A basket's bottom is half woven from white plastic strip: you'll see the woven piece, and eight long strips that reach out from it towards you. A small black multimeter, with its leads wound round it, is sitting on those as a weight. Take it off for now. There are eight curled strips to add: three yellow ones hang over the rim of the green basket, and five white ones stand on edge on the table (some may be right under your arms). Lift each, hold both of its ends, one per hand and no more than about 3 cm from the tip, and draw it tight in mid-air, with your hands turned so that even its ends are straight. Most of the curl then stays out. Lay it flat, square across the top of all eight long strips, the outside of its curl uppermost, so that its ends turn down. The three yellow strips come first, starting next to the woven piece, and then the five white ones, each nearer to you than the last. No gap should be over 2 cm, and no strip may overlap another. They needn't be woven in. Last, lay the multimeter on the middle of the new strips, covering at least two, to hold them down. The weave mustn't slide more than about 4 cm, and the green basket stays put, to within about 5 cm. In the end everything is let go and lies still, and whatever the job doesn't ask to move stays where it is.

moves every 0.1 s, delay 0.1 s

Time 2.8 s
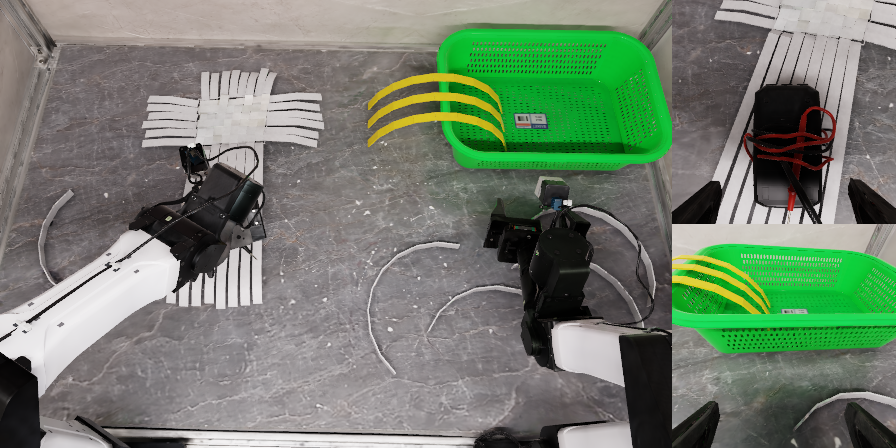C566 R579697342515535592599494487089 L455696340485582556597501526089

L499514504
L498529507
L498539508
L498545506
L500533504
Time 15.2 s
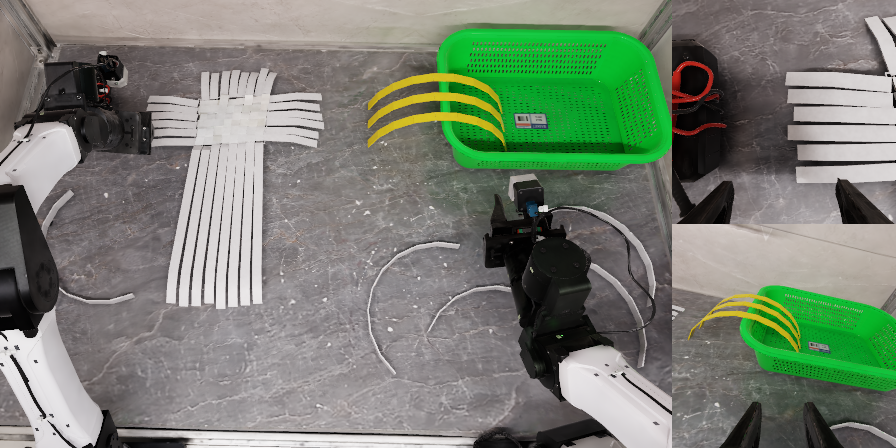C566 R562678337495525597597478511029 L419708385504581559599502490049

R465486506500480474500 L566465493523495504479
R481499509499485479500 L566466492523495503488
R489505510499488483500 L567469490522494502500
R495504507500492490500 L566477487519494502500
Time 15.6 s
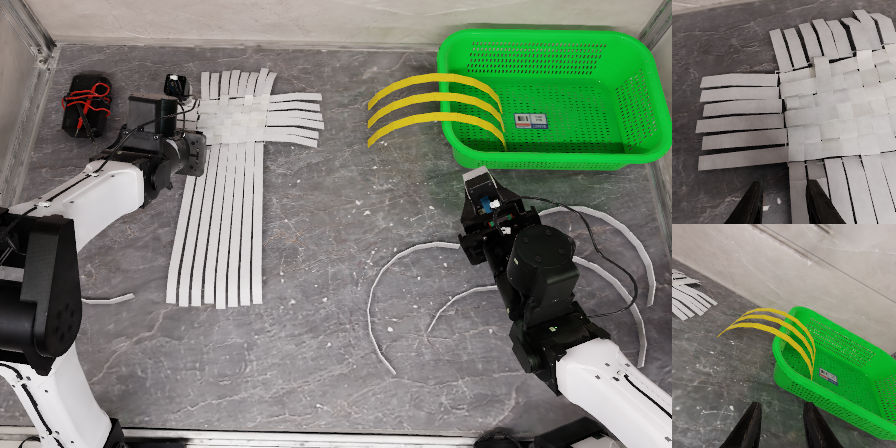C566 R554675339484527595587458526029 L445706379503572570599509487029

R497499505501495494500 L565482487518493502500
R496493503502497498500 L567478490519493501500
R496492503502498499500 L568476492520493500500
R497492503 L567483492518492500500
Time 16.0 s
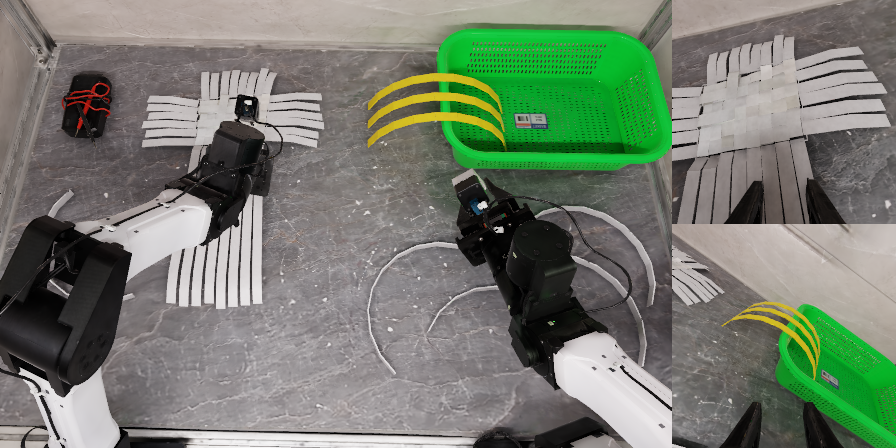C566 R554676339483529594584454530029 L472703373503561579598513486029

R498492503 L566490492517492500500
R499494502 L566491493517492500500
R499497501 L566491494517493500500
L567492498519493501500
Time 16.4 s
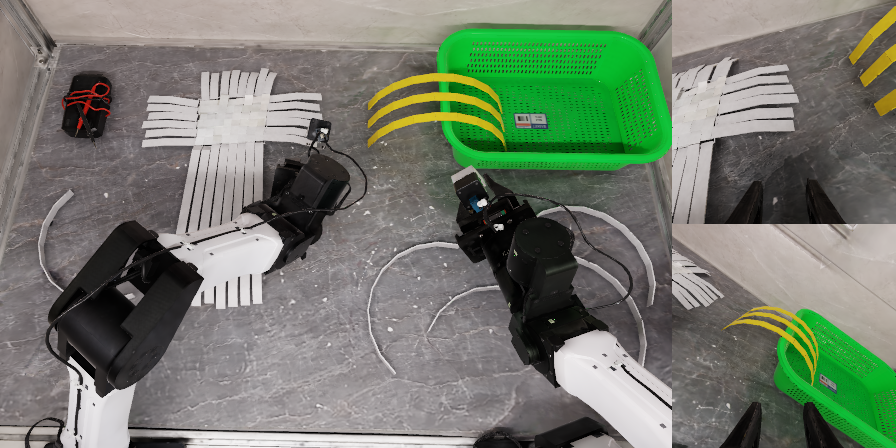C566 R553674340482527594583453530029 L497705368502552586598517487029

L567494501520493501500
L551499512522493502500
L534503521522494503500
L510500528517494503500
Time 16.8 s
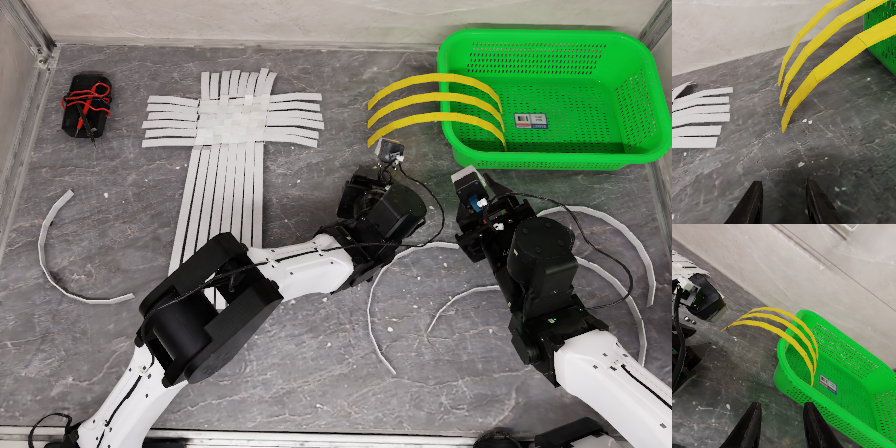C566 R553674340482527594583453530029 L521709368503536593597522489029

L494493532512493501500
L491484524508494499500
L491484516506495499500
L495490507504497500500
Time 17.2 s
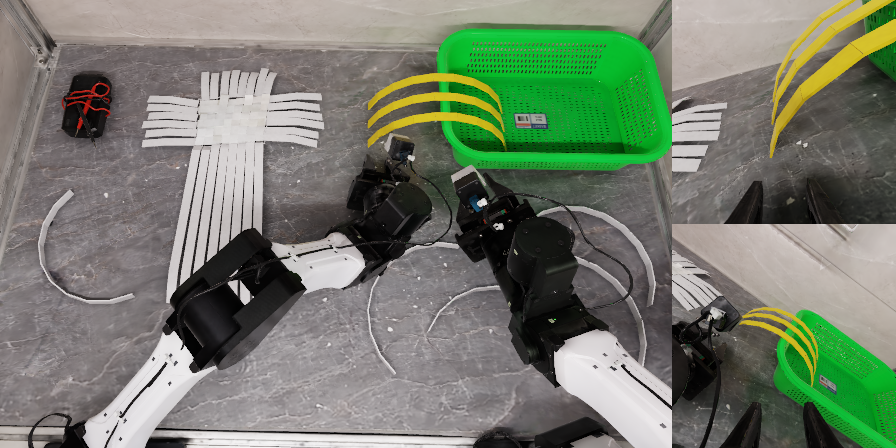C566 R553674340482527594583453530029 L520709375499529596597523494029

L497494503503498501500
L498495502503498500500
L498495502503498500500
L498496501502498500500
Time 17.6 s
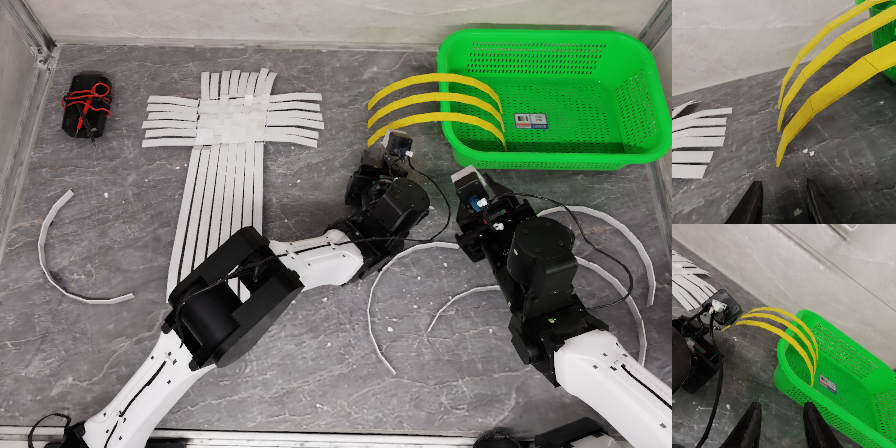C566 R553674340482527594583453530029 L519708376498528596597523495029

L498498501
hold
hold
hold
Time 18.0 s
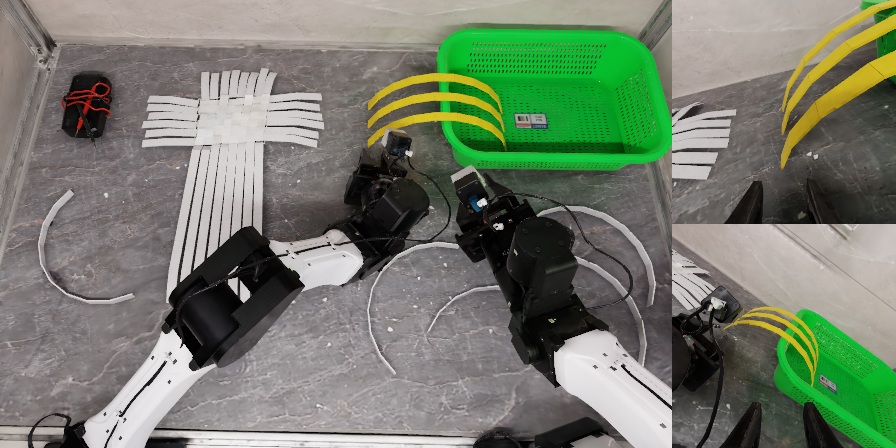C566 R553674340482527594583453530029 L519707376496526596597524497029

hold
L500501507
L499502514501500501500
L499504518
L497506521501500503500
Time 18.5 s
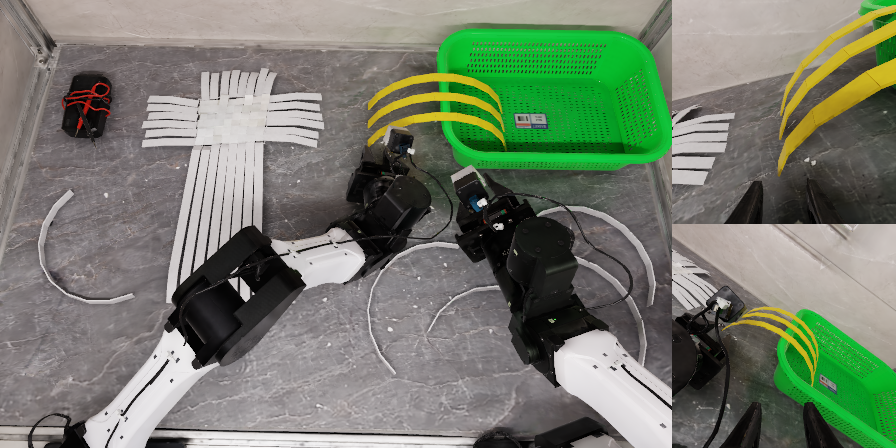C566 R553674340482527594583453530029 L520707379496525597597524498029

L497505517
L499504513
L501502506499502501491
L502500503499502500491
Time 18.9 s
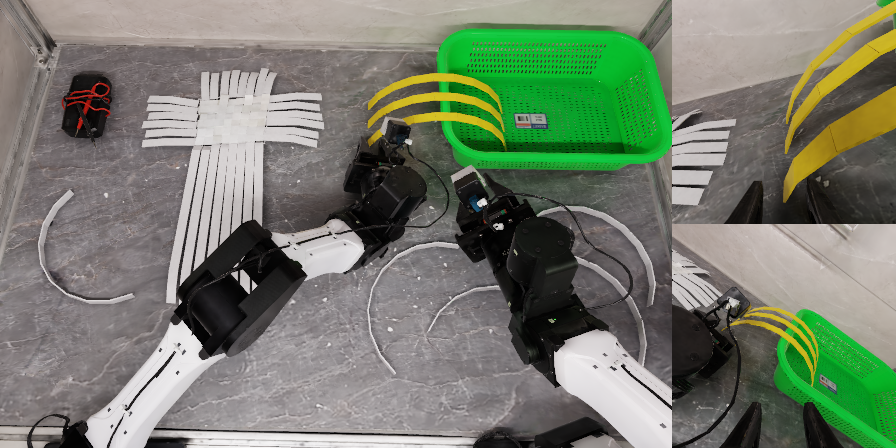C566 R553674340482527594583453530029 L518708383494524597597526500027

L502501501499502500495
L501502501
L502502501
L501502501
L501502501499502500491
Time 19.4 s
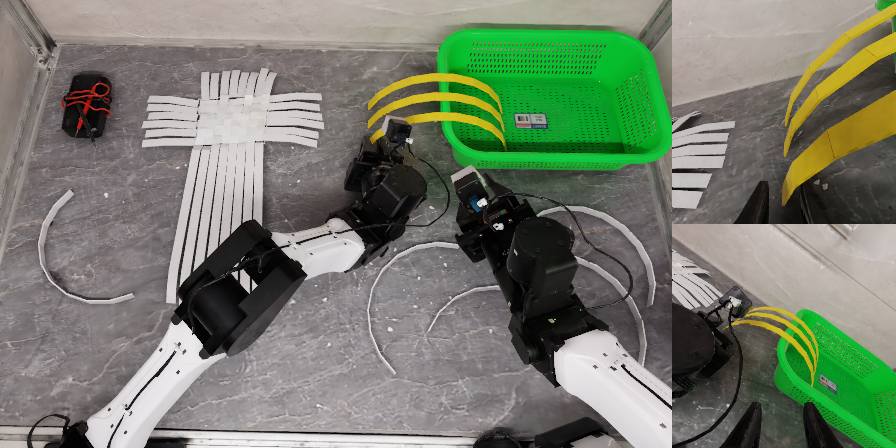C566 R553674340482527594583453530029 L519708384495524597597526499021

L500502501499501501491
L499501501499501501495
hold
hold
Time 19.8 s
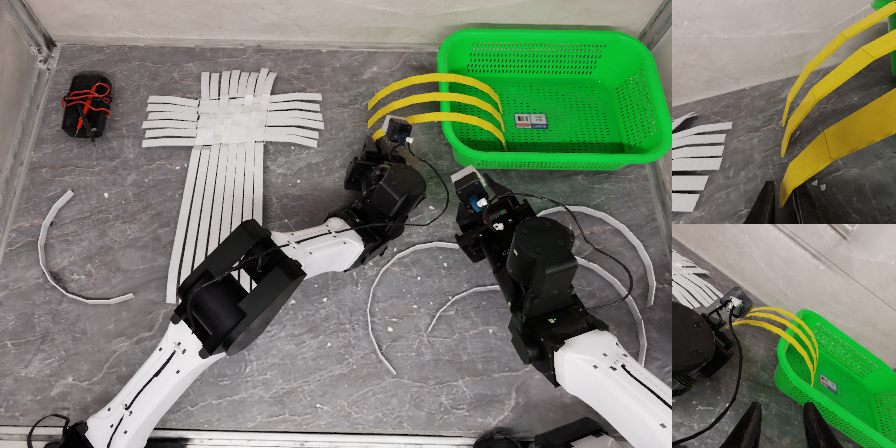C566 R553674340482527594583453530029 L519708384496524597597526497012

hold
L500501499500500500488
L500501499500500500488
hold
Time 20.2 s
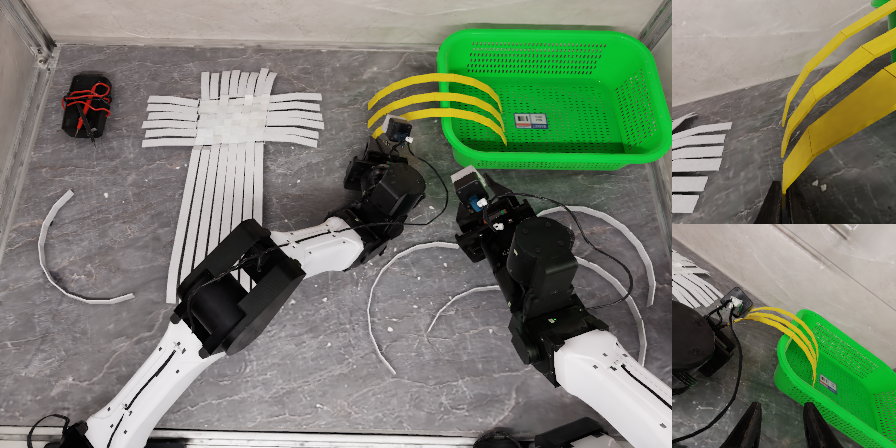C566 R553674340482527594583453530029 L519709384496525597596526497001

hold
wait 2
L496491496499499501500
L492481493497499502500
L480462485490499502500
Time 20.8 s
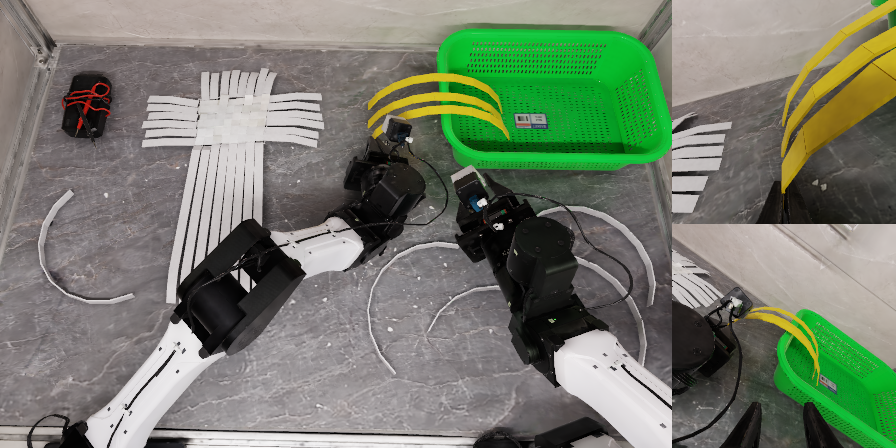C566 R553674340482527594583453530029 L518710383496526596596528497001

L470437480485499499500
R491499502 L456423473482498495500
R482499505501500500500 L444425469481497492500
R464500512 L432453461478497494500
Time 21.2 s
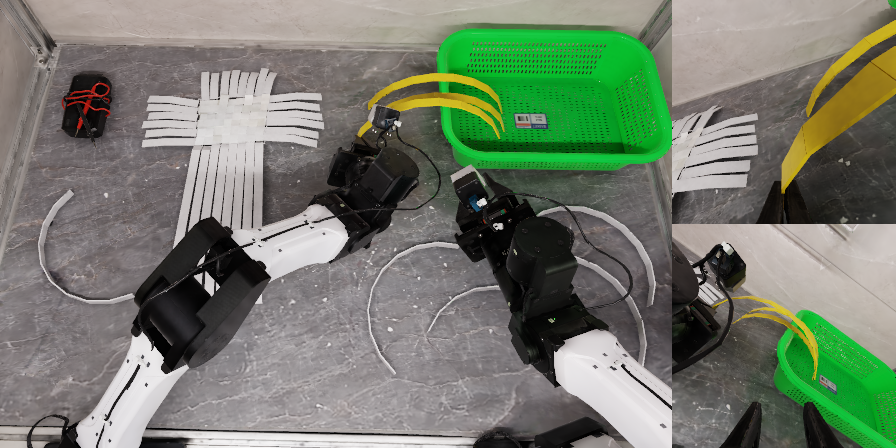C566 R551674340481527594583453530029 L507691377495541591596527493001

R453504518 L428483455475498497500
R458505526 L432508453473499499500
R470505531503504502500 L439516454474500500500
R489504528503505502500 L457513463480500499500
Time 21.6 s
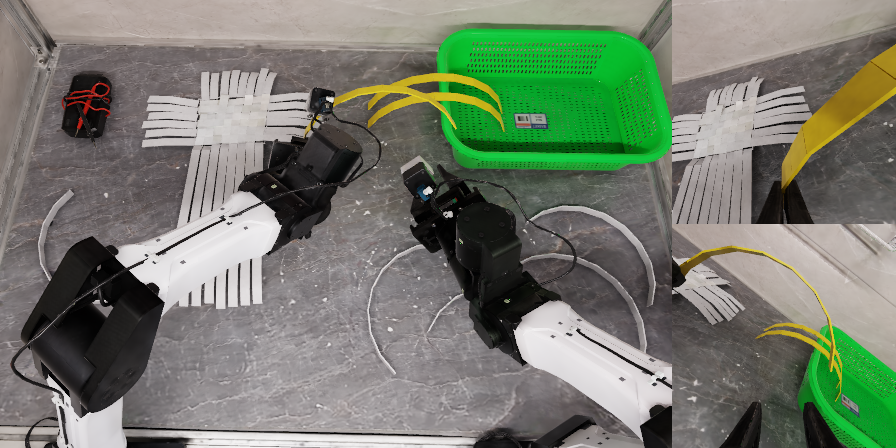C566 R535676347478529593581453534029 L484689365493561579597523491001

R498504523503504502500 L471507472486500498500
R503500513503503502500 L487500482492500497500
R503499508503502502500 L494496488496500497500
R501500504 L497492493499500497500
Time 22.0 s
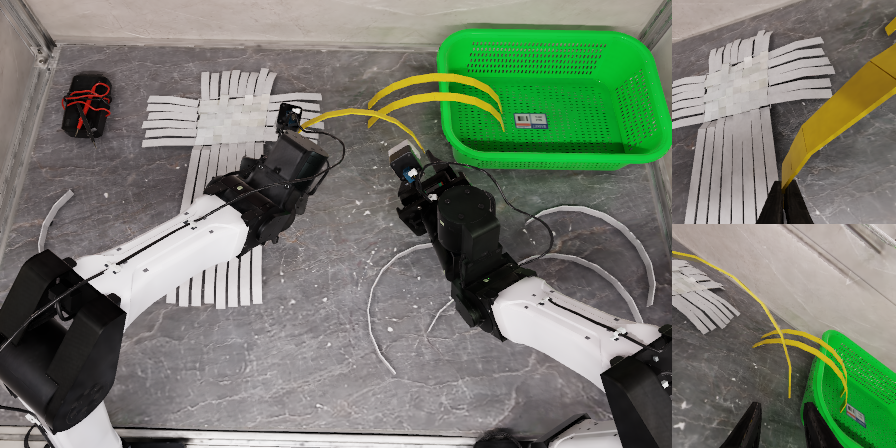C566 R535677352480527594583453531029 L478693359493571570597522488001

R500501503 L497490495
R501503503 L496489496
R501504502 L496488497502499498500
R501503502 L497488498502499498500
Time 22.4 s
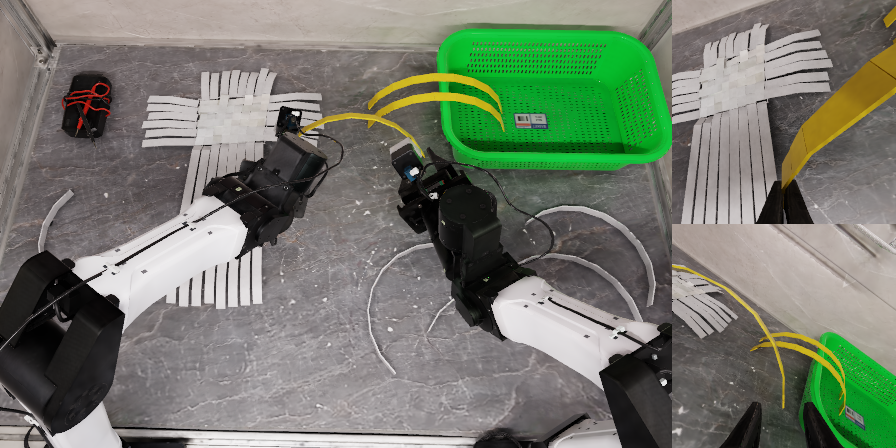C566 R534677352480526594583453530029 L478692358494571570597521487001

R501502501 L498492499
L499499499
L499503499
L499503499
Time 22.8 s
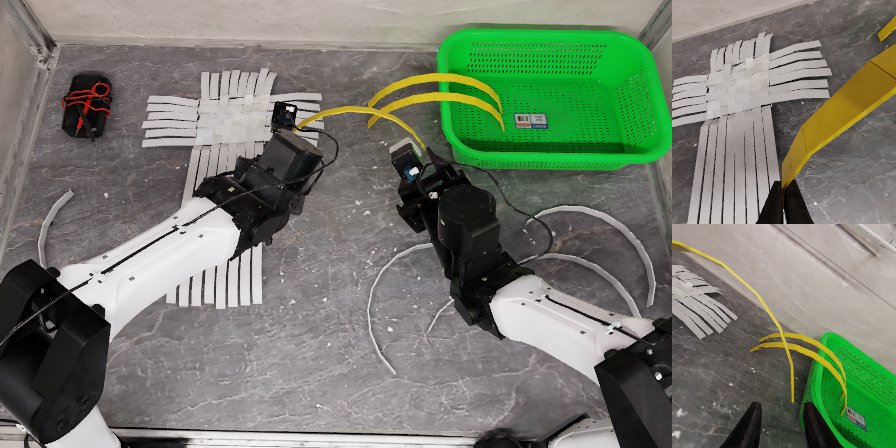C566 R534677353480525595583454530029 L477690358495570571597519488001

L499502500
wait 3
R500502499
hold
R501504508499500498500
R501507516499499497500
R501508524499498497500
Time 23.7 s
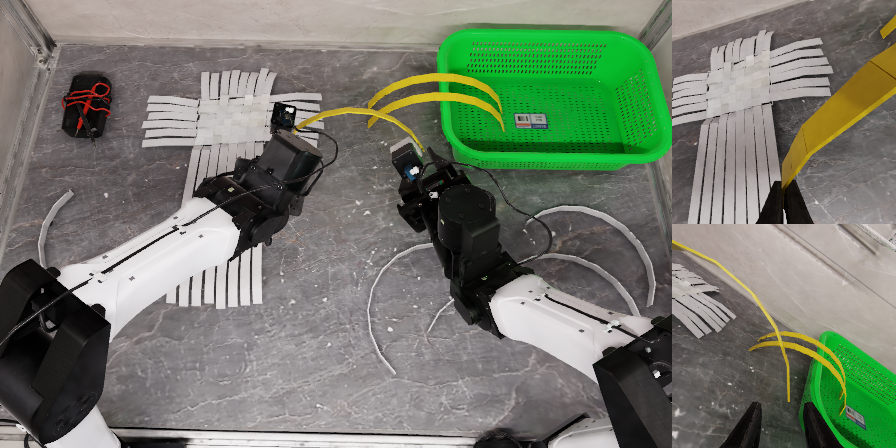C566 R536679354482527595583453529029 L477690358495570571597520488001

R498504527500496498500
R494498521501495498500
R492495515502495499500
R492494508502495499492
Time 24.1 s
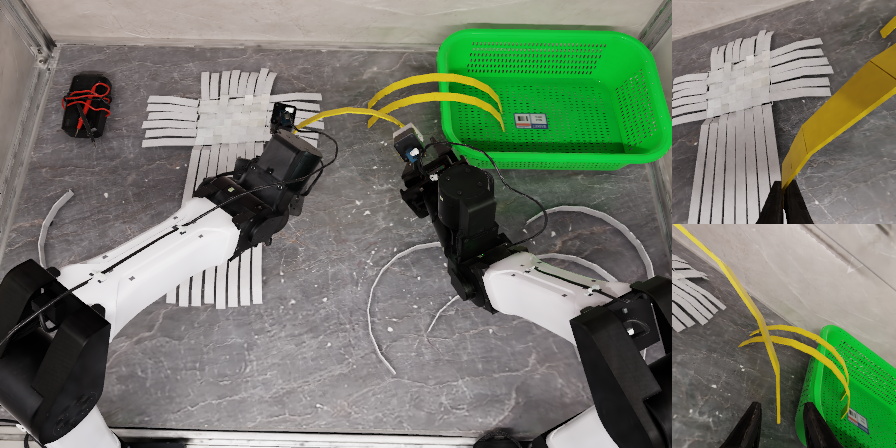C566 R537682361483530594583452530029 L477690358495570571597520488001

R493494504502496500492
R493494503502496500486
R494493503502497500490
R495494503502497500495
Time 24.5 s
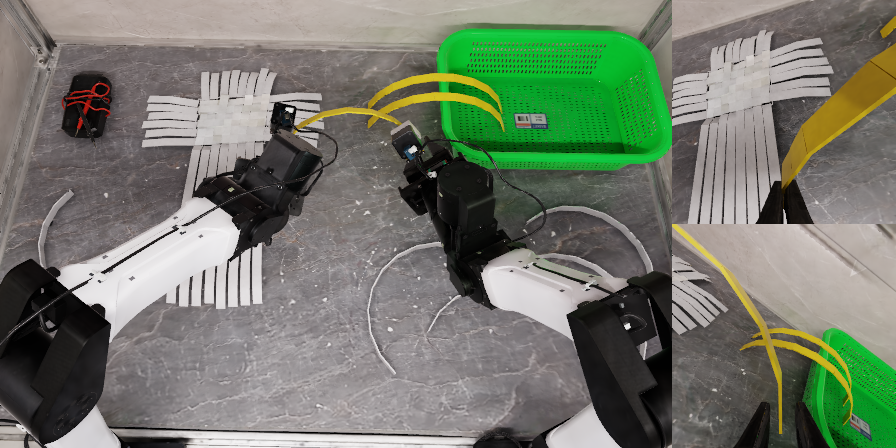C566 R536683362482530594582453531012 L477690358495570571597520488001

R495494503502497500500
R496495502
R497496501
R498498501501499499489
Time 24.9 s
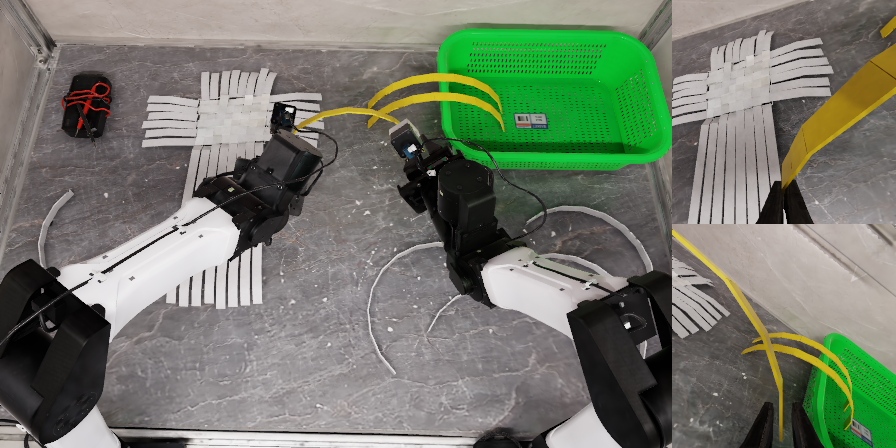C566 R535681362480528594582452532012 L477690358495570571597520488001

R499499500500500499488
hold
hold
hold
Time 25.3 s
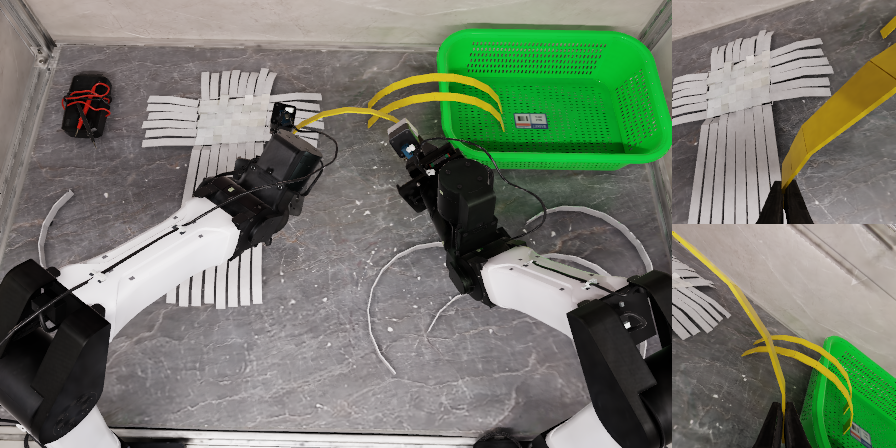C566 R535681362479528594581452533001 L477690358494570571597520488001

hold
R494503501498499496500 L492499504499503505500
R487506502496497492500 L483498508498505509500
R470508510493496489500 L462492521497510516500
R457510515491495486500 L444486531496514521500
R446508521492495486500 L431487537494517523500
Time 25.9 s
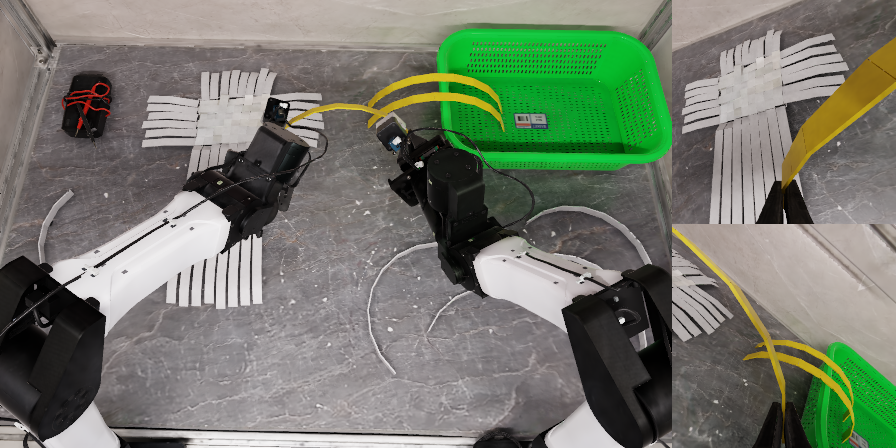C566 R528681367479533592576446536001 L467690363490571570594530483001

R443506522492495487500 L428490537493518524500
R442505522493495488500 L428494533493520524500
R442505522493495488500 L429498532492520525500
R443510521492494487500 L430502532491523526500
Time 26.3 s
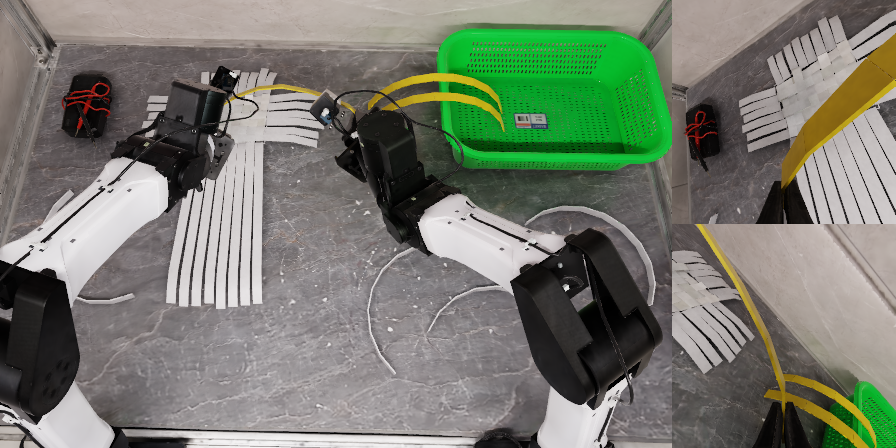C566 R507680377477539589567440544001 L441687374483572568582548469001

R444515519491493485500 L431503534490525527500
R458525508491493485500 L448512525491525526500
R474533497490493486500 L465518517492524524500
R490536489492495489500 L486523507494518517500
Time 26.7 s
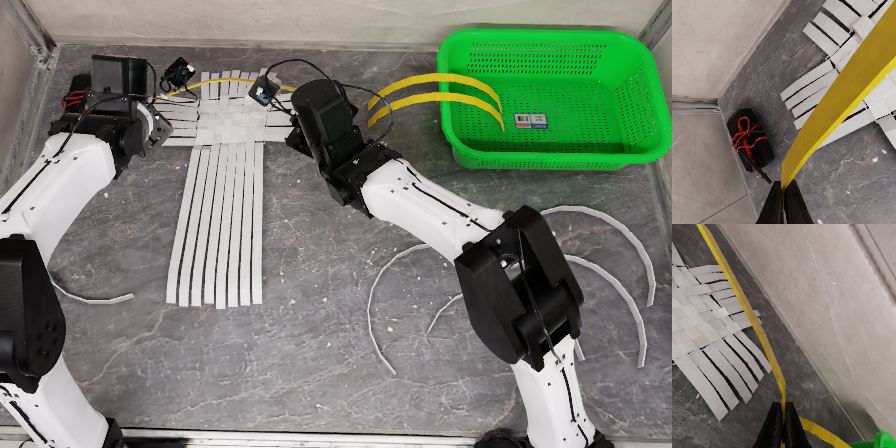C566 R492683383476546585558436551001 L422688382480573566564560453001

R498532490495497493500 L498525503497512510500
R500522492497499496500 L501518501499507505500
R500517493498499498500 L502510503500504502500
R499513495 L501503505
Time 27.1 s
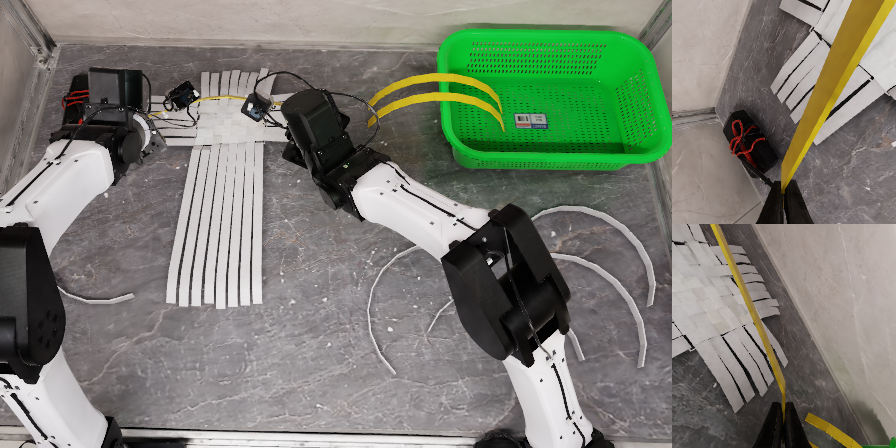C566 R491689381477552583552435555001 L420695381479574564551564443001

R499511495 L501501505
R499511495 L501501504
R499511495 L501502504
R499510496 L501501504
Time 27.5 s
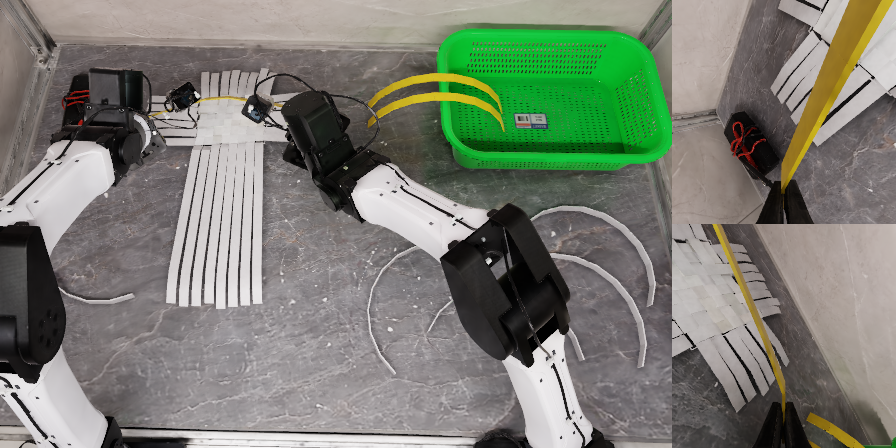C566 R491690381477552582552435555001 L420695382480573565550565442001

R499507497 L501500503
R499503499 L501499502
R499502499 L501497502
L501497502
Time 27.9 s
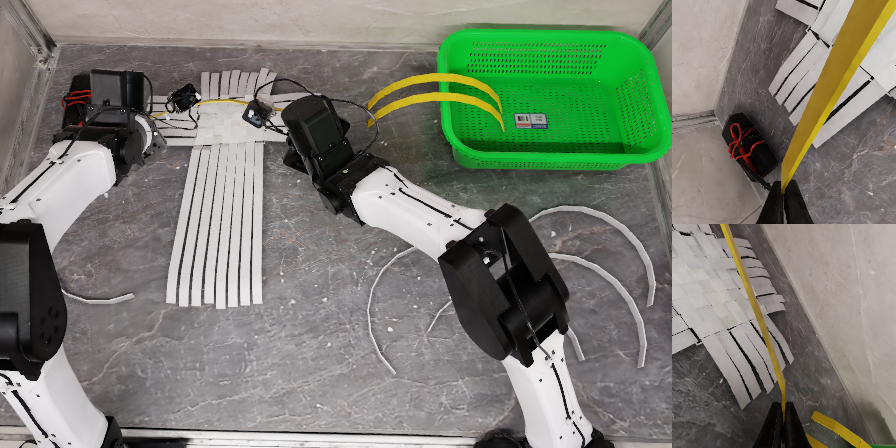C566 R491691380477552582551435556001 L420696382480573565550565442001

L501497502
L501497502
L500497502
L501498502
L501498501
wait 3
R513507497497489481500 L489491503503510518500
R526514495494477462500 L478483506506521537500
